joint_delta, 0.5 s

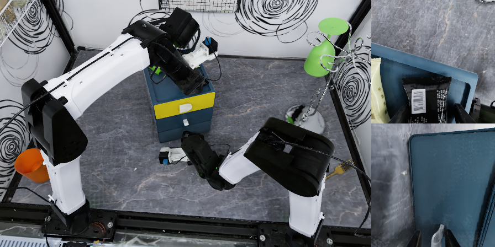R joints 58 113 38 43 30 -71, 297 17 42, 81 37 -46, 43 17 89, 26. L joints -38 110 110 -62 8 13, 364 3 236, 30 -40 -87, -79 -62 1, 52. Camera -117 -7 763, 54 4 -84, 7 -100 0

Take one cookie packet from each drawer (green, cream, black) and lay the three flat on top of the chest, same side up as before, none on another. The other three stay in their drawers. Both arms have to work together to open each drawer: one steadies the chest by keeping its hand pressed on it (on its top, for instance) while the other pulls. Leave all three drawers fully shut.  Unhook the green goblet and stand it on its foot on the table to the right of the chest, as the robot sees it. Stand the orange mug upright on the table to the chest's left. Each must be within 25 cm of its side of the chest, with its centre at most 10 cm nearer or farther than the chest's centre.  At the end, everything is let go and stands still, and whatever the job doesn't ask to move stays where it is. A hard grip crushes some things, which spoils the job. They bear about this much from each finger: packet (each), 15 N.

R547412455413581554501 L506498594429502482501
